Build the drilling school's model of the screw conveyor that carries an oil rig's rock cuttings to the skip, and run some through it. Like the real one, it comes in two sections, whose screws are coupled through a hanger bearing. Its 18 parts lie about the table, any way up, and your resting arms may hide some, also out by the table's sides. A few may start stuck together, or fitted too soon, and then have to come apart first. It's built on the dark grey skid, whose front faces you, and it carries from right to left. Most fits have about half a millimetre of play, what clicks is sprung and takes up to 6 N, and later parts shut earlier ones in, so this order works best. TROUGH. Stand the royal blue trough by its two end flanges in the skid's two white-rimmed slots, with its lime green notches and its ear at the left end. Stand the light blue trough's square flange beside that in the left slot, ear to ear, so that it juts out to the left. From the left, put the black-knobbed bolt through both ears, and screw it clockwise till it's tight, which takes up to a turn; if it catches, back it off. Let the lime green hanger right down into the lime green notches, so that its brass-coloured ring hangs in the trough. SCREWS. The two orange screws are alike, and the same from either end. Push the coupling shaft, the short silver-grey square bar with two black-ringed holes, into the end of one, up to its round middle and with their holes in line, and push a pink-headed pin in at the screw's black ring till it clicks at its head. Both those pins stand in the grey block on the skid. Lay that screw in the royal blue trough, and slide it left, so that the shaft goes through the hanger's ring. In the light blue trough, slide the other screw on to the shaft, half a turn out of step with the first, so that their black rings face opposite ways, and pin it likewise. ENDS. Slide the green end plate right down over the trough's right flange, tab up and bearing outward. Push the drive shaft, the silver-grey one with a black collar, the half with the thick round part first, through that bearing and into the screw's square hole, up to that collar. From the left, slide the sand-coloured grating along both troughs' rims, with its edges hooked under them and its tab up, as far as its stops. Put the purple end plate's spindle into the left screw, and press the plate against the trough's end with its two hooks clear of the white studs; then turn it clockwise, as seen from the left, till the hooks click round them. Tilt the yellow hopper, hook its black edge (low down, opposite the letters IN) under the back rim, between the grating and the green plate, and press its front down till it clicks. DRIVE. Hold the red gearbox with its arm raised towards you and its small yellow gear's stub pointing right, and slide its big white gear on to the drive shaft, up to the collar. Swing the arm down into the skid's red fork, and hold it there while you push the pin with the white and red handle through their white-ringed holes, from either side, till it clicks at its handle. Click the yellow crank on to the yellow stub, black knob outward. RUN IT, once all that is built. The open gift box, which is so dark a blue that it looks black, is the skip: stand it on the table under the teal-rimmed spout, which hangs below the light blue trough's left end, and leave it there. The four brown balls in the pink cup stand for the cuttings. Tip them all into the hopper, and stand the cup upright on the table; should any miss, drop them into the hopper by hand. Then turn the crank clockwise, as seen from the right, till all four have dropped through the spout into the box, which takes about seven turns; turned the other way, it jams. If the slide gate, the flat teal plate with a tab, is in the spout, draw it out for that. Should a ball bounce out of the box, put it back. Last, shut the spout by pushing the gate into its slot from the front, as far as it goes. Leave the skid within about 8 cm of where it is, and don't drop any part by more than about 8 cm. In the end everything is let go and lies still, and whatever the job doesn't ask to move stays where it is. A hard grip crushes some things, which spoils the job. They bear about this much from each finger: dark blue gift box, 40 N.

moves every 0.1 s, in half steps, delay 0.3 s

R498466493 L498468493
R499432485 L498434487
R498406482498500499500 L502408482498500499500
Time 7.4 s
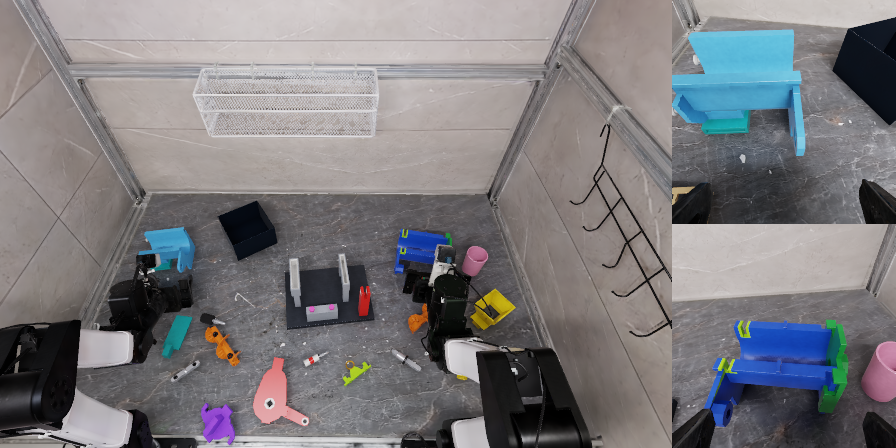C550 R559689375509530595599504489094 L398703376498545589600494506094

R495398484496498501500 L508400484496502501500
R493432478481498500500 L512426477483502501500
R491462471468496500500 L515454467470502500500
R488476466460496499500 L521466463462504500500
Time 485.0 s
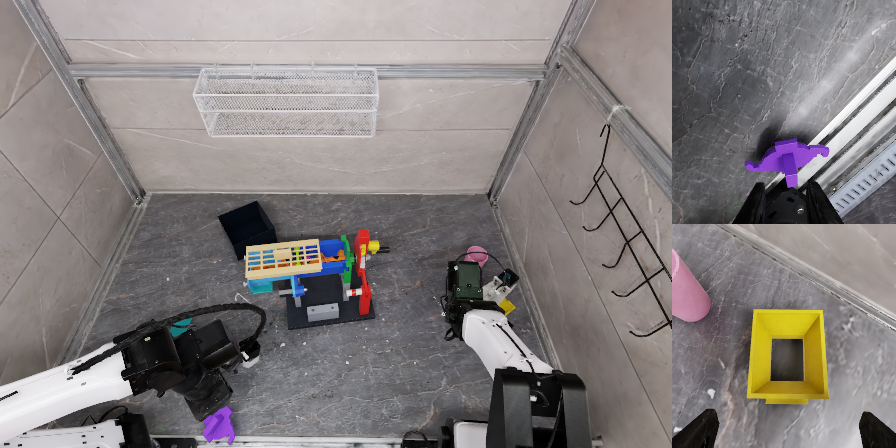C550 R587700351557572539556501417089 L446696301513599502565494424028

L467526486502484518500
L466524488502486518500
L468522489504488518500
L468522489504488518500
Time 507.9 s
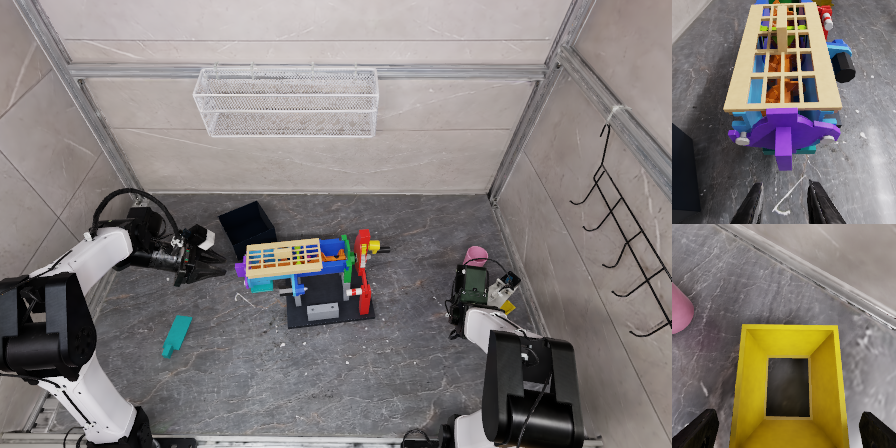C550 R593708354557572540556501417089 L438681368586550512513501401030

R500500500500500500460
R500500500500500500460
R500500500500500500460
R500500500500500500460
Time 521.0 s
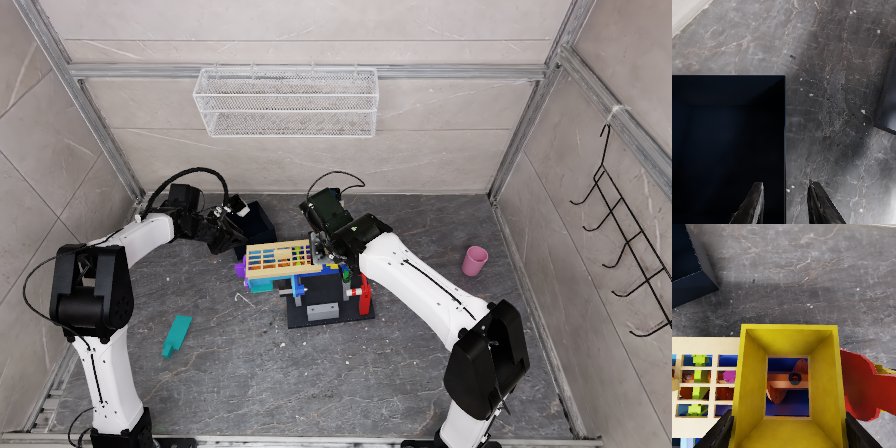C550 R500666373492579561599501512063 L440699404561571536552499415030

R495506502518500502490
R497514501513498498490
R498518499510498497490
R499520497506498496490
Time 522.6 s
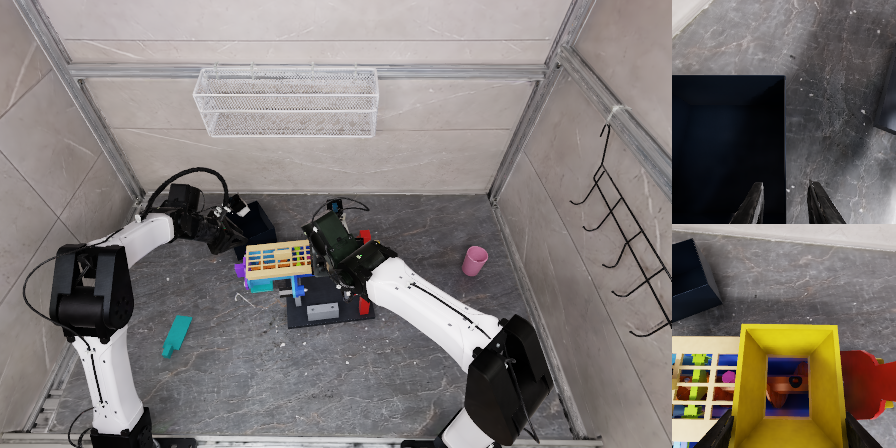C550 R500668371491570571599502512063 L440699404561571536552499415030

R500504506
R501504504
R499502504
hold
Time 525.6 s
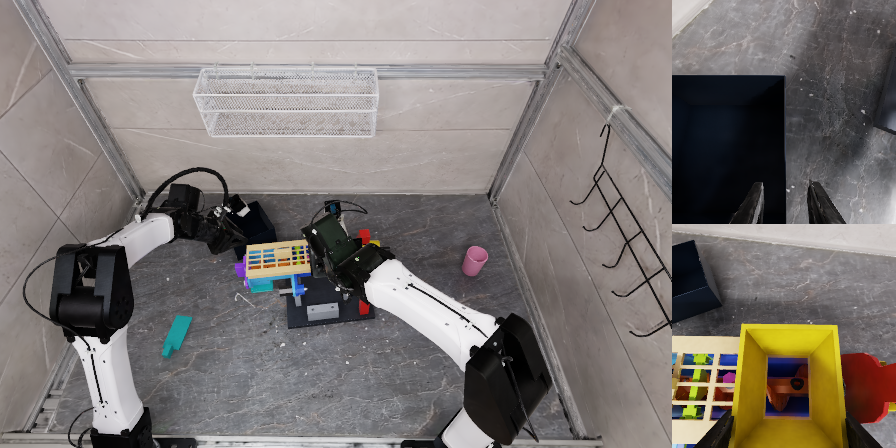C550 R499669372491568572599500512063 L440699404561571536552499415030

hold
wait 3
R501502498500500500518 L516518510499500502500
R501502498500500500518 L530536519500500506500
R501502498498500499517 L540548526
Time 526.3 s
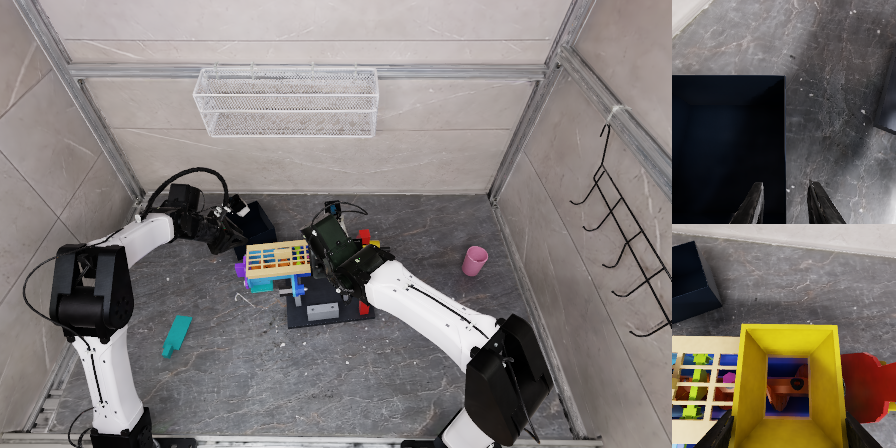C550 R499669371491568573599500512063 L440699404561571536552499415030

R501492504 L542558531
R504476495 L525544525501496504500
R505466485 L507524523503494503500
R503456478 L497508522505494504500
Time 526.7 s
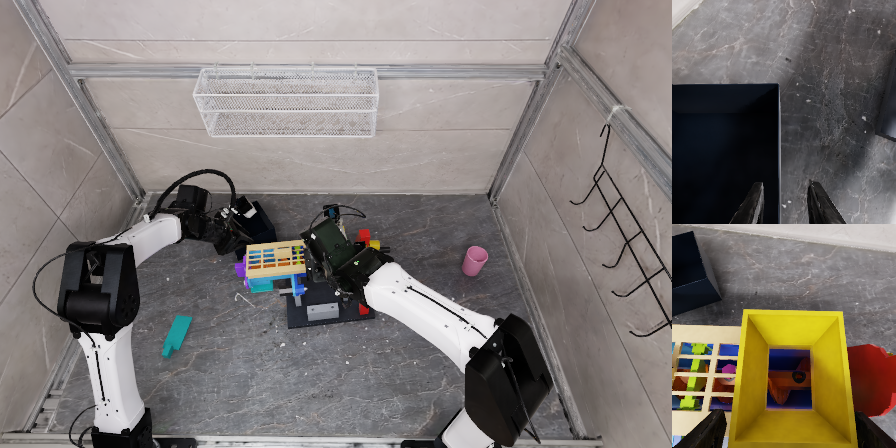C550 R499671370491569572599499514080 L445702405561571534551498414030

R503452480506502506500 L495504520505494504500
R505450485506504506500 L494506517505496504500
R508456488506506506500 L495506515505496504500
R508462490505506504500 L496506511
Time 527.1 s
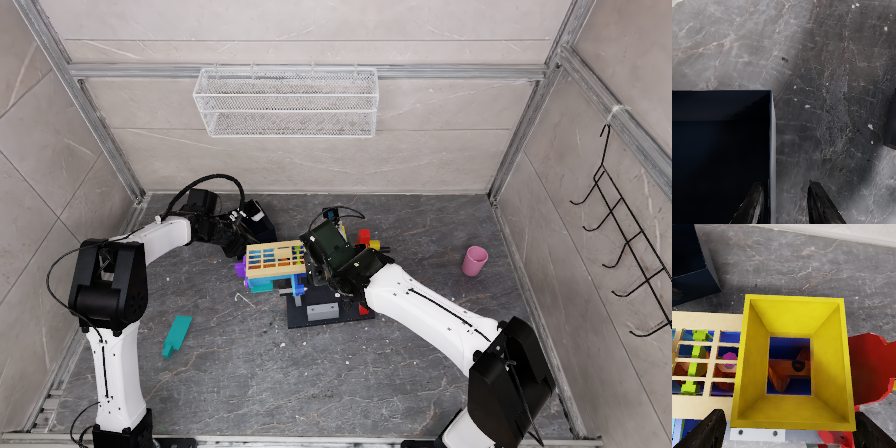C550 R499671368491571570599498515080 L448706406561572534551498414030

R508462490505506504500 L497508508
R507460492507506504500 L499506504
R507458492507508504500 L499504502
R506462494507508504500
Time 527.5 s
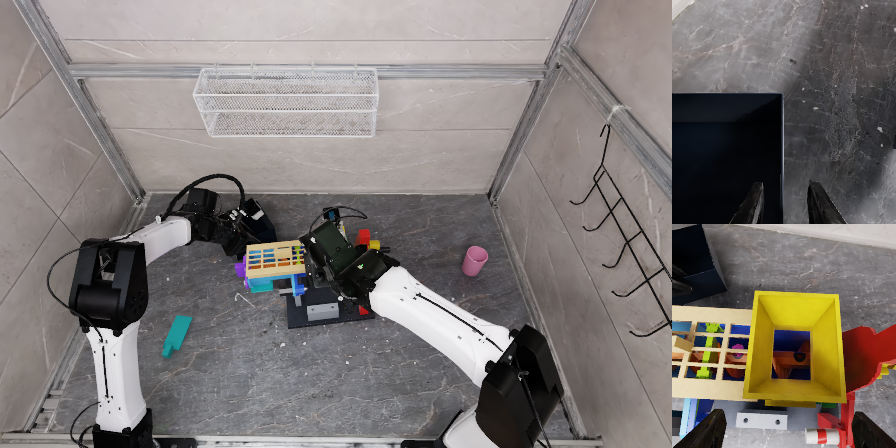C550 R499667364490571570599499516080 L447706408559572536552500415030

R507466498507508504500
R508470503507508504500
R507472504507506504500
R506472506506506506500
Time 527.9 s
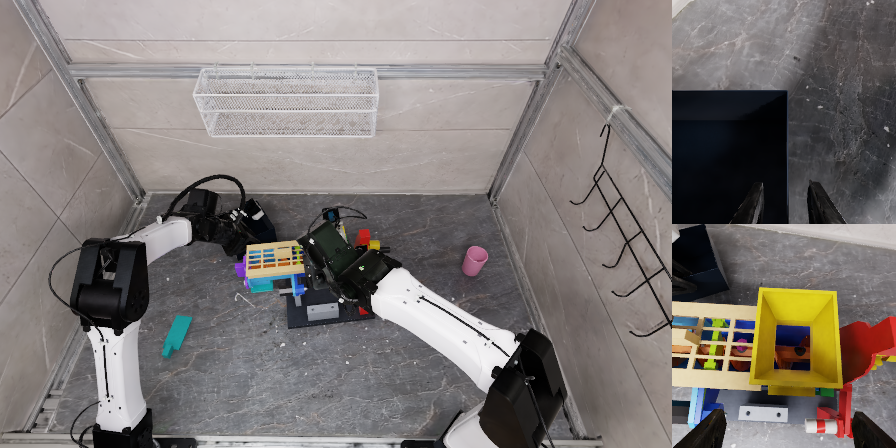C550 R499665362490571570599498516080 L447707408559572537553501415030

R506472506506506506500
R504474506507506504500
R505482504505504504500
R503494503
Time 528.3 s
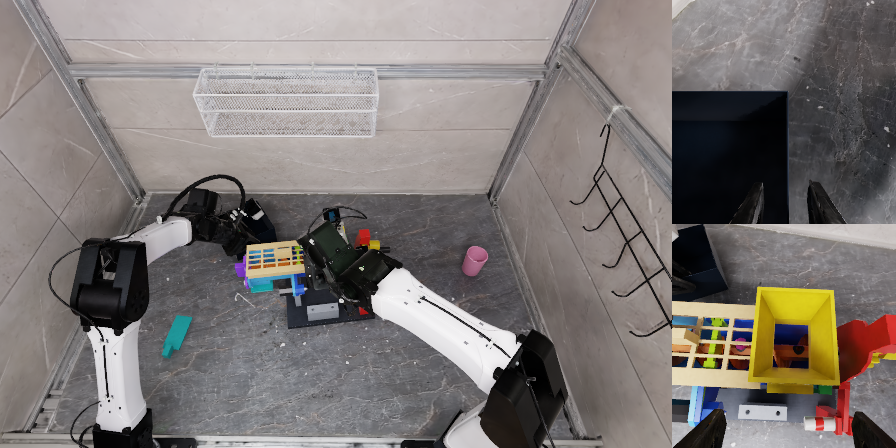C550 R500664362490570570599499515080 L447707408559572537553501415030

hold
hold
hold
hold
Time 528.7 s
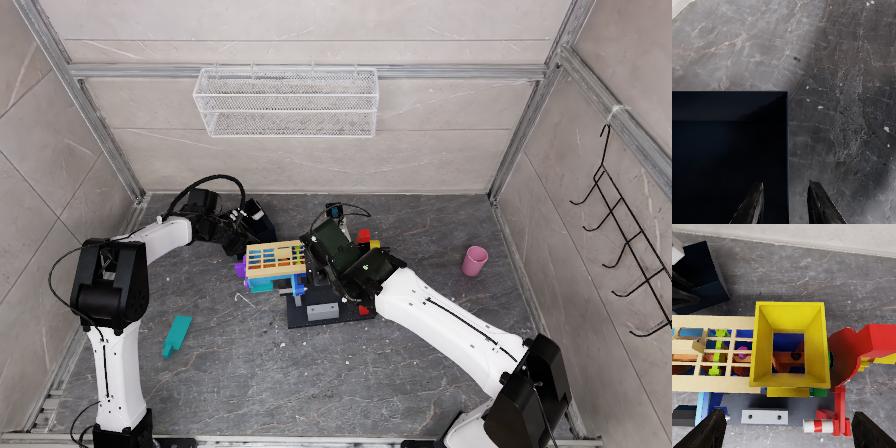C550 R500661363490568572599500513080 L447707408559572537553501415030

hold
L501500498498500499495
L501500498498500499495
L501500498498500499490
L501502496498500499490
L501502496498500499490
L501502496498500499491
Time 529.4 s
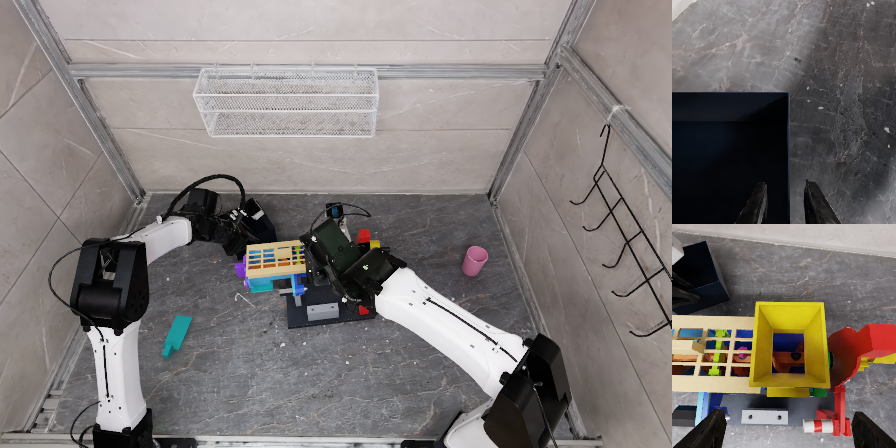C550 R500661363490568572599500513080 L447706408559572537553501415024

L501502496498500499493
hold
hold
hold
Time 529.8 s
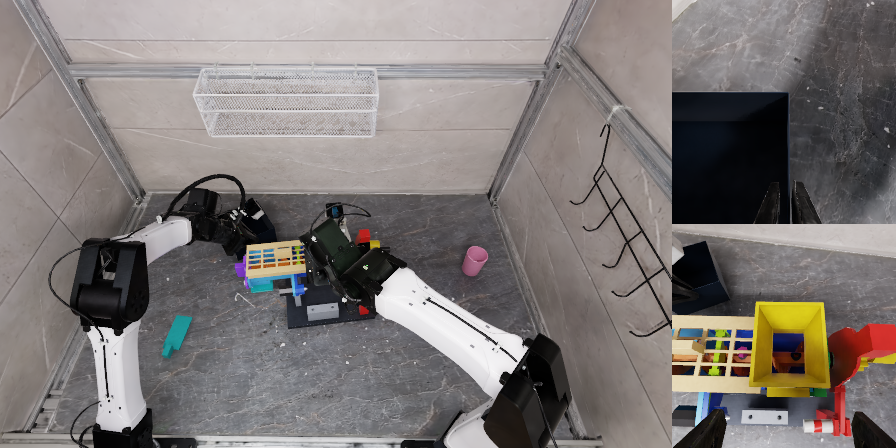C550 R500661363490568572599500513080 L447706408559572537553501415008

hold
hold
L501502498500500500495
L501502498500500500495
hold
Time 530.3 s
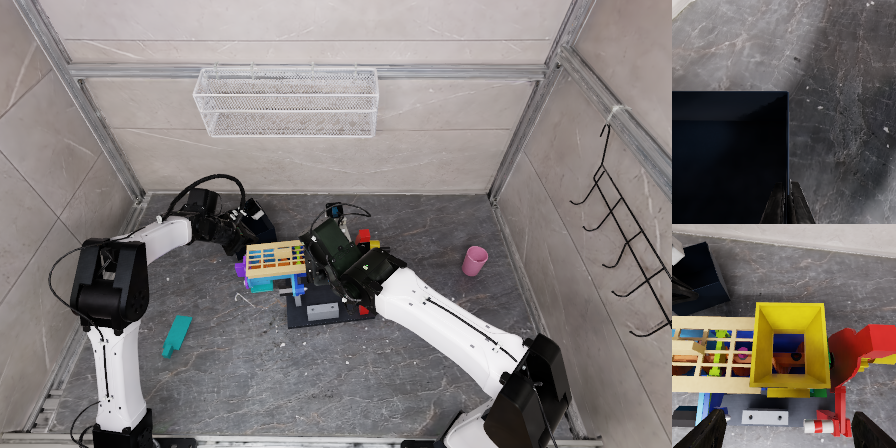C550 R500661363490568573599501513080 L447707408559572537553500415005

hold
hold
L501502498500502500505
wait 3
R528494505503506499500 L498482499
R557482513507510498500 L494464498
R581472517513514498500 L492446497
R571460514515512499500 L492444499502500501500
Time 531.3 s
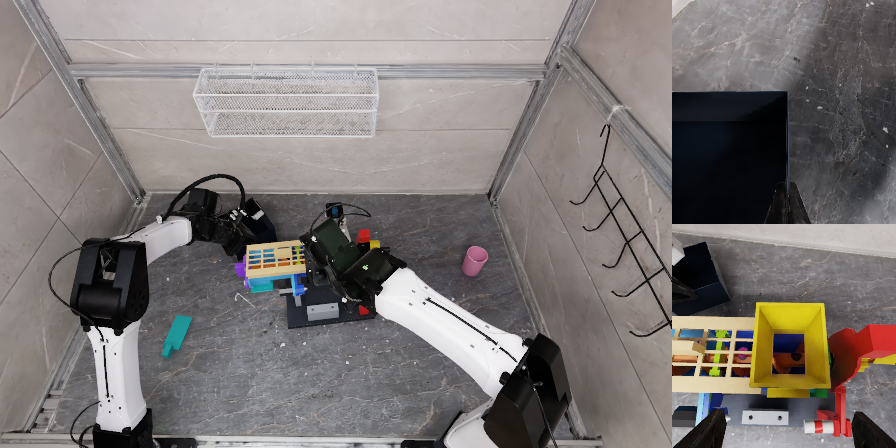C550 R500661363490568573599501513080 L447707408559572537553500415002

R569468513519512500500 L480440478503502499500
R571486516519512500500 L466436459505504498500
R588506520518516498500 L455430440506506496500
R572498518518512498500 L456432455510504497500
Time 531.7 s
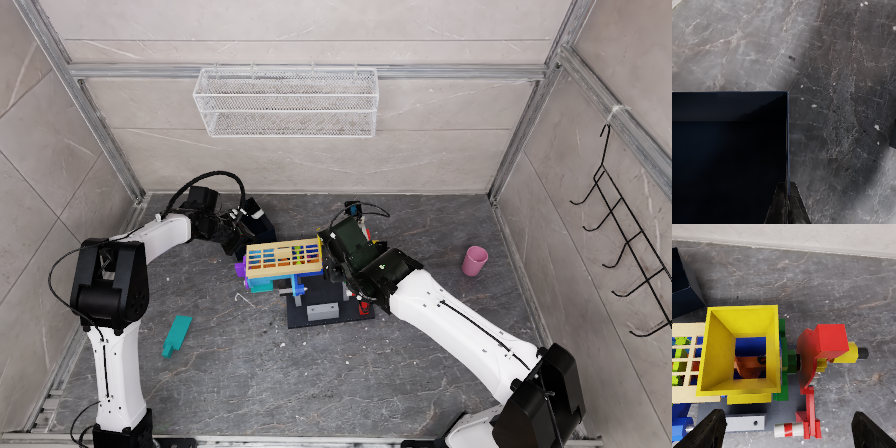C550 R510661365496567575600499507080 L447706407559573534552497415002

R562494521522510499500 L454436457512506496500
R560498523523510501500 L455444451512508496500
R574510523523514500500 L451450434510510495500
R556500521521510501500 L458450450510508497500
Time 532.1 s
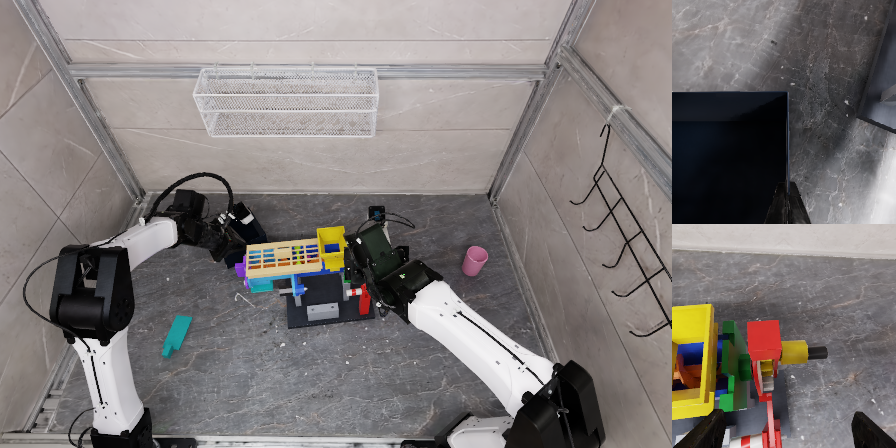C550 R522666367502564577600497499080 L442701398560573531551495414002

R552498522521508501500 L460448450512510496500
R555498525525508502500 L459450446512510496500
R567510525525510502500 L454452431510512495500
R552502520521508501500 L460456444508510496500
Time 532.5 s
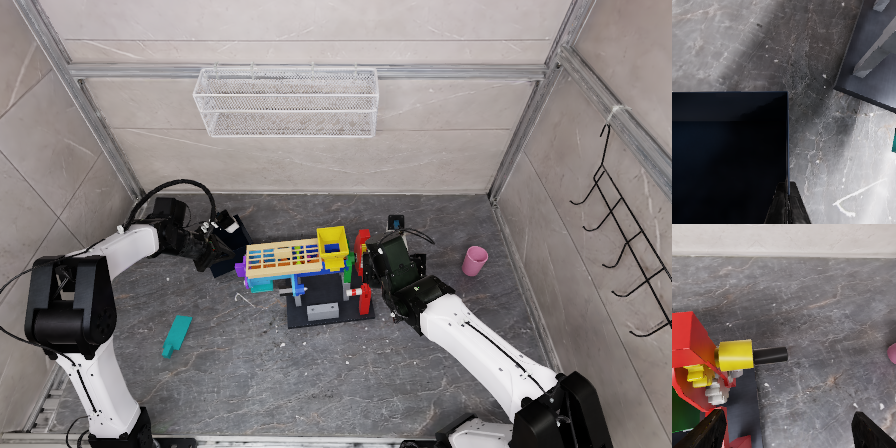C550 R532672369509560580600495492080 L435699389562572530549494413002

R547496524523506501500 L462454443510510495500
R550494528525506502500 L463458435508512494500
R565510526525510502500 L458460420506514494500
R547504522521506501500 L466460438506512496500
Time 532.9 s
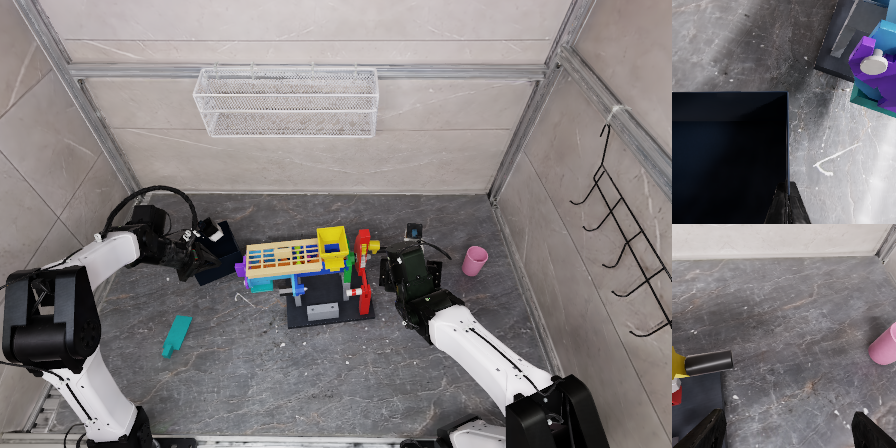C550 R543679371516555582599495485080 L428696381564571528546494411002

R543506528521504501500 L477466437508514496500
R549508529522504499500 L486472430508518496500
R564518528522508499500 L485476419506518496500
R564520528522508499500 L501488418505524498500
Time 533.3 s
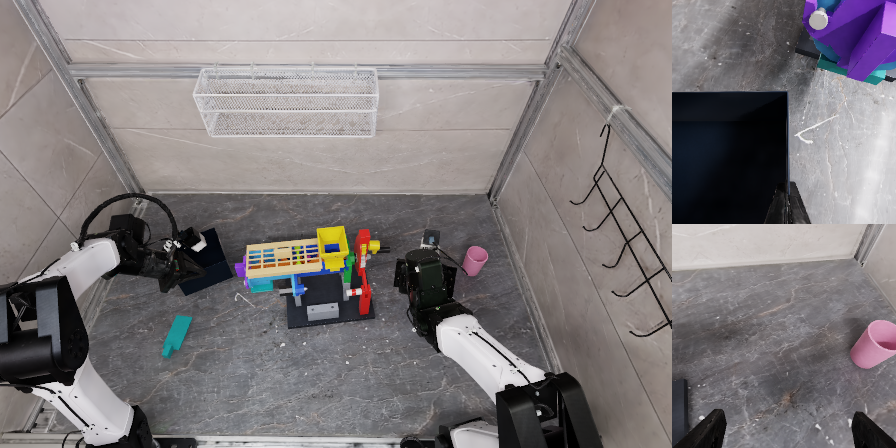C550 R553684373521550584597496478080 L422694372566570526543494410002

R561514531524508498500 L522498417506530500500
R555506531526506498500 L537506417506532500500
R559506531526506498500 L549512426508534503500
R563506532528506497500 L556516435509534505500
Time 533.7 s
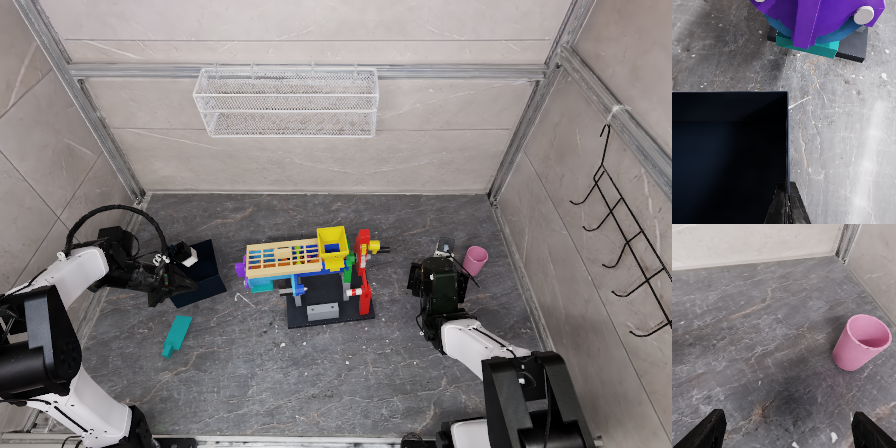C550 R562691374527547584596496472080 L420694363568570522537494407002

R557504532527506496500 L554516449511532506500
R551500530527506496500 L529506472511520506500
R545492528527504496500 L506494494511510504500
R542490525525504496500 L494486504511504504500
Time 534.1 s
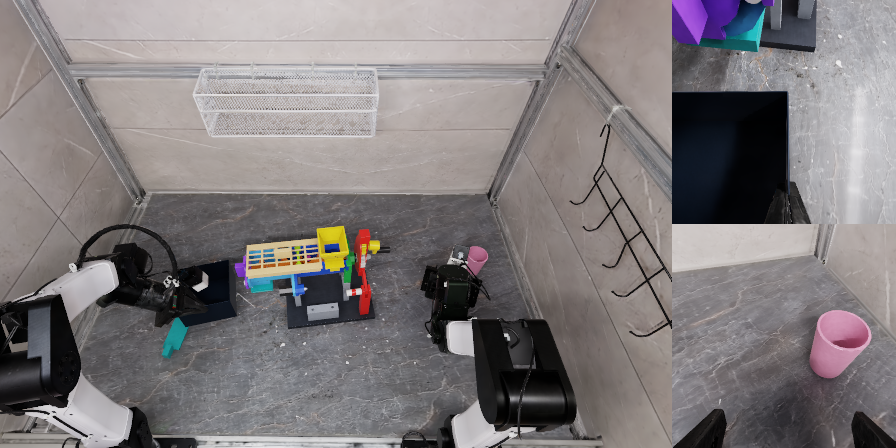C550 R575700377534542584593497464080 L428699349571570509519493402002

R537490521520502496500 L493486502509502503500
R530488519518500496500 L494486500507502504500
R523484519516500495500 L494486500507500504500
R515484518514500496500 L494488500
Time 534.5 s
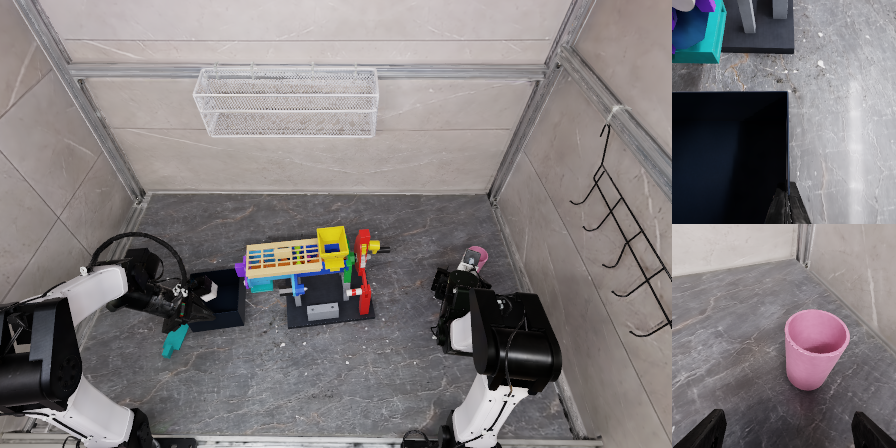C550 R583704380538537585591499459080 L431701347571570505512495401002

R513482517514500496500 L496492499
R513484517511500498500
R518486517511500498500
R519488517511500498500
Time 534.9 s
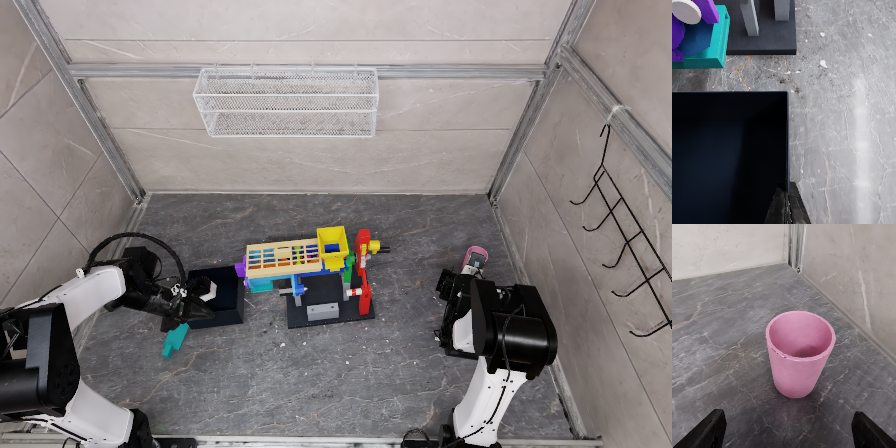C550 R586706380540533585591500458080 L431699347570571508512499401002

R517488518511500498500
R511484517510500497500
R507480517510498497500
R505478516510498497500
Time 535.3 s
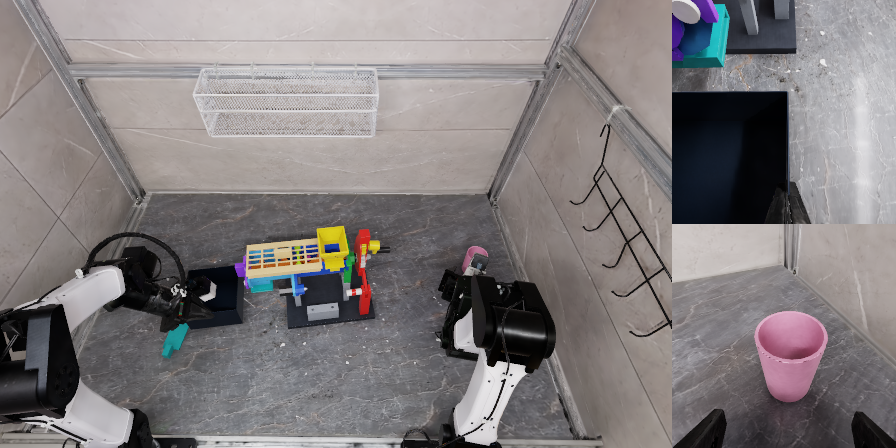C550 R588707381541532585590500457080 L431699347570571508512499401002

R504480514508498496500
R504482514507498498500
R504484512505498498500
R504486512
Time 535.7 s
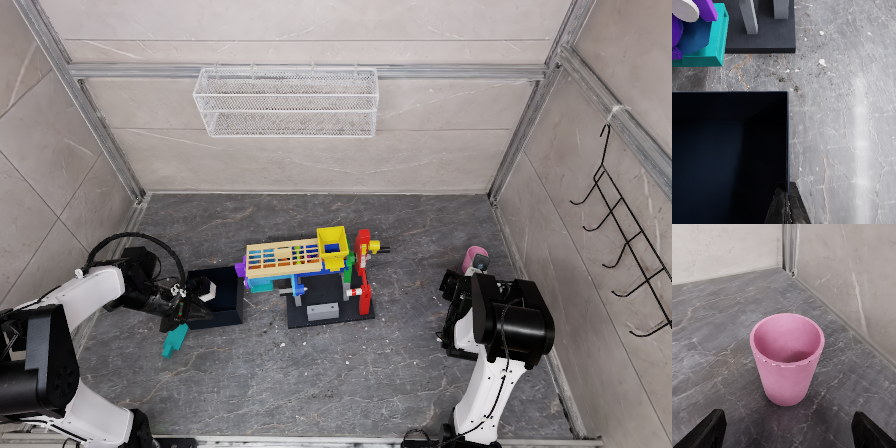C550 R589707381541531586590501456080 L431699347570571507512498401002

R502492507
R499496502
hold
hold
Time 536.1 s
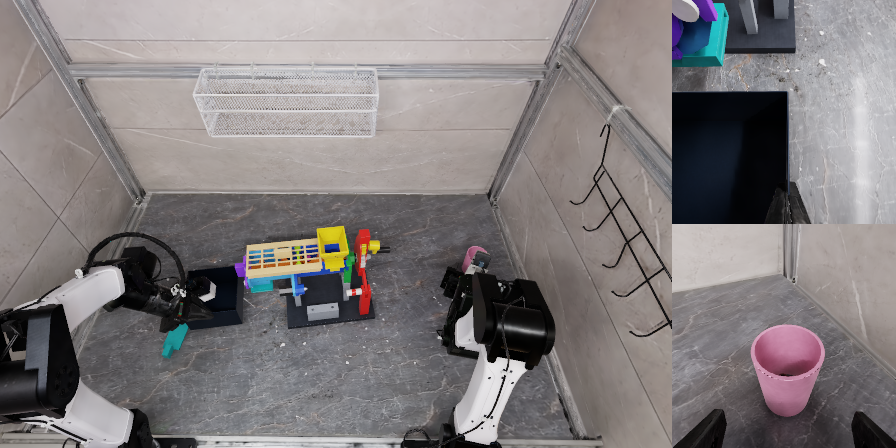C550 R590706382541528587590501457080 L431699347570571507512498401002

hold
L504508508503498499500
L507516515506498500500
L514526515506498500500
L519532513506498500500
L521534513503496499500
L520534515500492500500
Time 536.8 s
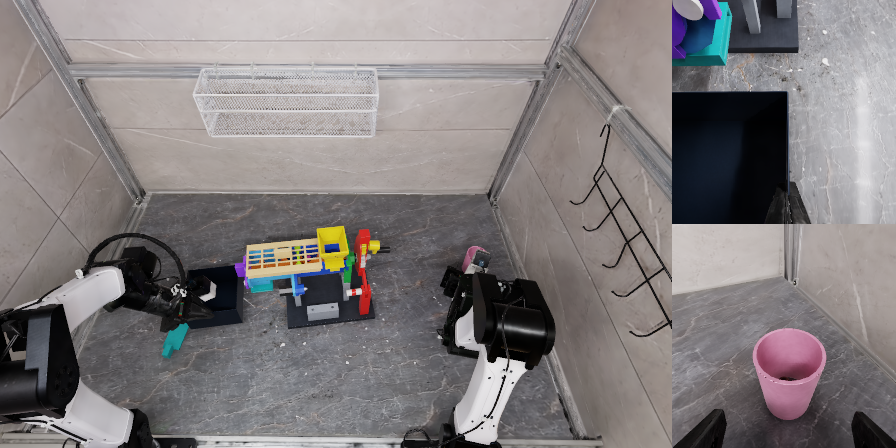C550 R590705383541528587590501457080 L430700347570571508513499401002

L538526517500494500500
L557522518
L575516517
L572512518
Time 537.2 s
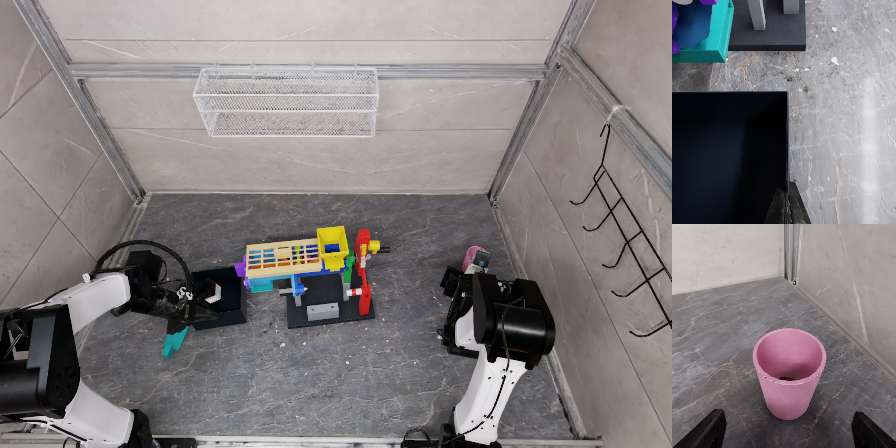C550 R590705383541528587590501457080 L433703348569571512516501401002

L550510519
L542508519503494499500
L539508515
L538510513502498501500
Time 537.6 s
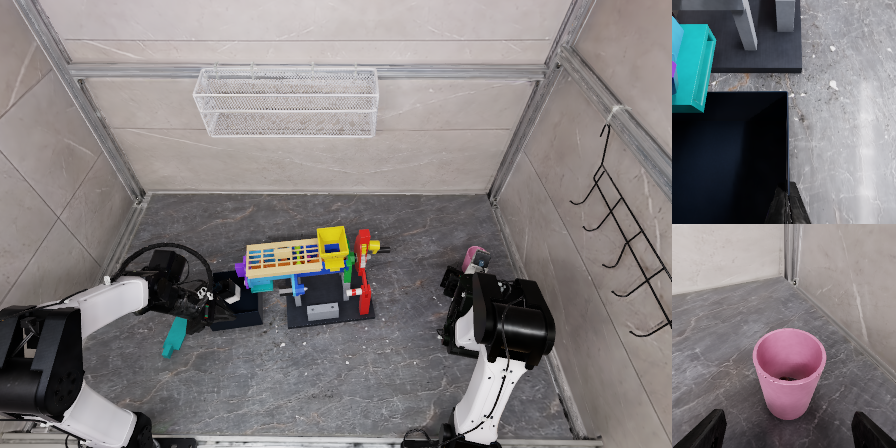C550 R590705383541528587590501457080 L443705349569571509514499401002

L538508511
L526510511
L521512512504500501500
L522514510
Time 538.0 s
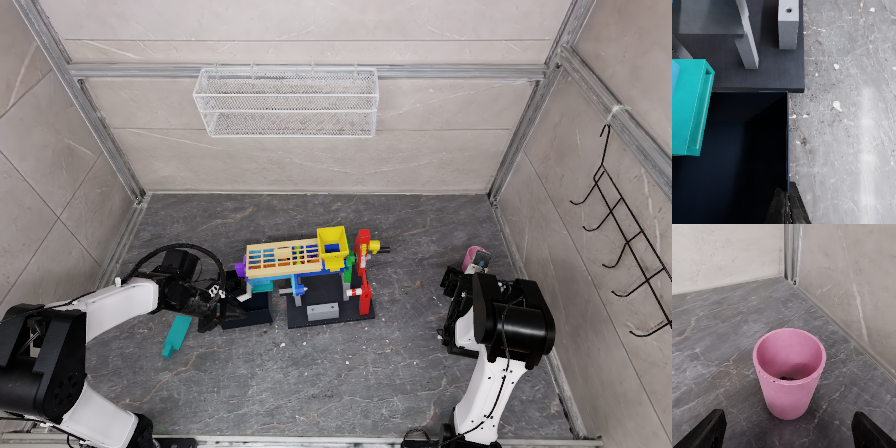C550 R590705383541528587590501457080 L449705349570571510515499401002

L523516506502504501500
L527518503
L525518502
L520516505
